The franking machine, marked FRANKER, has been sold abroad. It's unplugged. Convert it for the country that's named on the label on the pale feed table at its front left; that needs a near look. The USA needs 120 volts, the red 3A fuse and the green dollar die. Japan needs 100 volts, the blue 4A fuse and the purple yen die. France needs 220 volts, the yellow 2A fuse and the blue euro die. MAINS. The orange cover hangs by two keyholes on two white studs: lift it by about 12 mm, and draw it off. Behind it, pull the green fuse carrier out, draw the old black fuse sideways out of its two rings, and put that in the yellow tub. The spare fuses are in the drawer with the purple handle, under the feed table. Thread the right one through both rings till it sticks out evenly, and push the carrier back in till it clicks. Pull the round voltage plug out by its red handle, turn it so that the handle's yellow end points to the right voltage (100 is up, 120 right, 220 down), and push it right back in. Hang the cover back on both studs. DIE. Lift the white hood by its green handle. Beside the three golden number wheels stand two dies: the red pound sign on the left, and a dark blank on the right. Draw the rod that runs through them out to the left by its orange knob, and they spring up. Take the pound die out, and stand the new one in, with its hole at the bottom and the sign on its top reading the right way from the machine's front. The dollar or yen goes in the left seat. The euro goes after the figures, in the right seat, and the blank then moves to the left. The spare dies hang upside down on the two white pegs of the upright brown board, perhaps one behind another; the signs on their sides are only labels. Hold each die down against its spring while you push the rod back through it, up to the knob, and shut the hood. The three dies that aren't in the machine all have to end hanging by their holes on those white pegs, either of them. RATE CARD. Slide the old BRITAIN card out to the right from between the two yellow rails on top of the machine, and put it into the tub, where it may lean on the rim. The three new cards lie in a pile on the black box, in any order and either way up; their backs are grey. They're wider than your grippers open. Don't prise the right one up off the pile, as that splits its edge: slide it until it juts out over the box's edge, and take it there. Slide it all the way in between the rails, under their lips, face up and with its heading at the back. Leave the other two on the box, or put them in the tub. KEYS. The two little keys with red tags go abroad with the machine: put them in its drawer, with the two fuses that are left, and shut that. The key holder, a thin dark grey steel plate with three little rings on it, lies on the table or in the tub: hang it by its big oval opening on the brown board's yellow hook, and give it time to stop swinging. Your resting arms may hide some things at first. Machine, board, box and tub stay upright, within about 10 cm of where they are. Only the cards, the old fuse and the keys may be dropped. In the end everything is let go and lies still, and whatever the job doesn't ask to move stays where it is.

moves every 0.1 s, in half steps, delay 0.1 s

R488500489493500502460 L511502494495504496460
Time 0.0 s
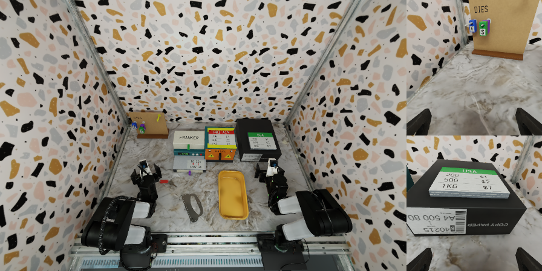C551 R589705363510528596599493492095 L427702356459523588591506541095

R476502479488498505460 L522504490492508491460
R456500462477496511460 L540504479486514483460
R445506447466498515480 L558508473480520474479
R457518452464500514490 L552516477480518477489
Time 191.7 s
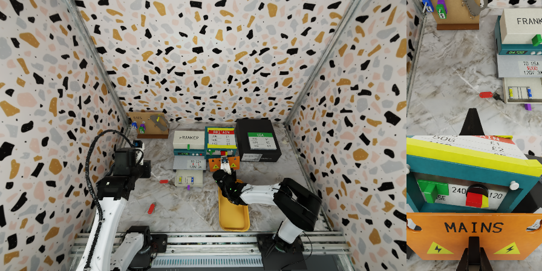C551 R531706362502542591599488503012 L438667341498571570600498504000

R469446526532506528490
R479444527527506524490
R483444528524506521490
R485446529523506520490
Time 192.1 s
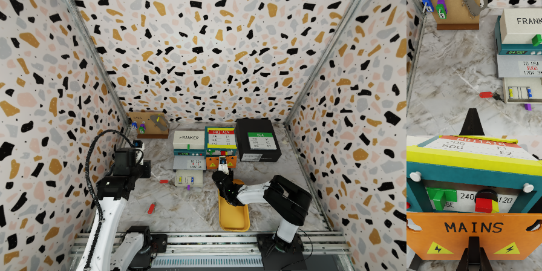C551 R527707364499536593600493504012 L438667341498571570600498504000

R485448532521506518490
R485446535521506518490
R482442532521506518490
R481438528520504520490
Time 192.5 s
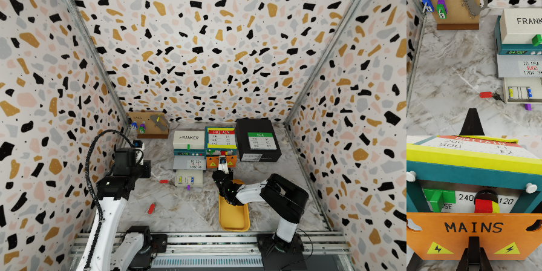C551 R528708366500535594600493503012 L438667341498571570600498504000

R480438523520504520490
R482440521518504519490
R482440521518504519490
R482440521518504519490
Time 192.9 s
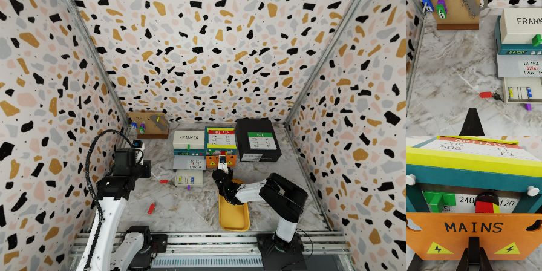C551 R527707367500534594600493503012 L438667341498571570600498504000

R486448517517504517490
R491460511514502515490
R489468506511500512490
R489474504508500509490
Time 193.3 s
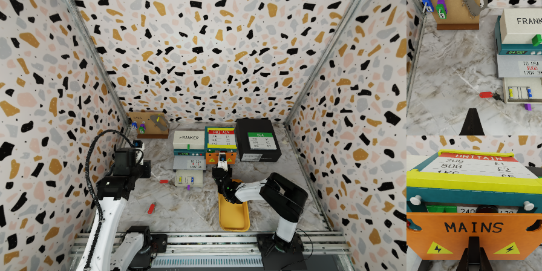C551 R526703369501529596600496500012 L438667341498571570600498504000

R490482502506498508490
R497496497
R504506495
R505510494
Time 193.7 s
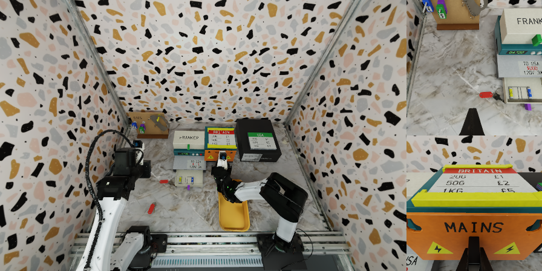C551 R525699370499524597600502500012 L438667341498571570600498504000

R505512494495500496490
R505512494
R505510494
R507510495
R505508497
R504504498
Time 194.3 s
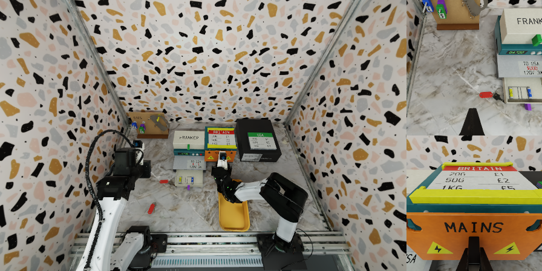C551 R525700370499526597600501500012 L438667341498571570600498504000

hold
hold
hold
hold
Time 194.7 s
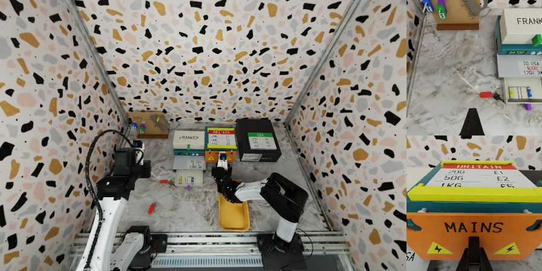C551 R525700370500526596600500500012 L438667341498571570600498504000

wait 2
R500500506
R501498511503502500490
R499498513
R498498511
R498498511
R498498511
R498498511
R498498511
R496500510
R495502506
R496502502
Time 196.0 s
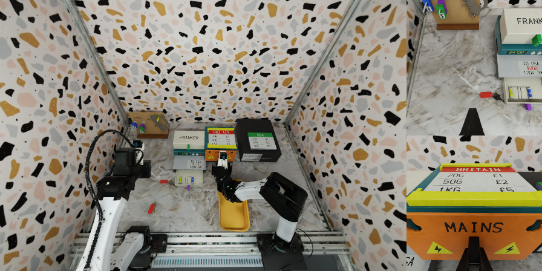C551 R525700371500525597600501500012 L438667341498571570600498504000

R498502499
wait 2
R500502503
R502502507
R502500507
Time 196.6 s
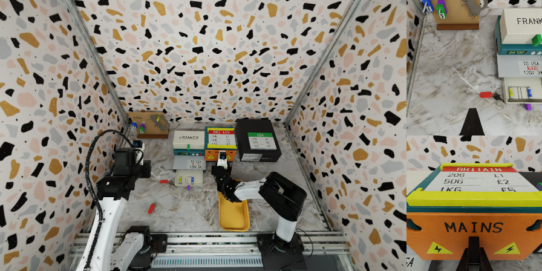C551 R525700371500525597600501500012 L438667341498571570600498504000

R500500506
hold
hold
hold
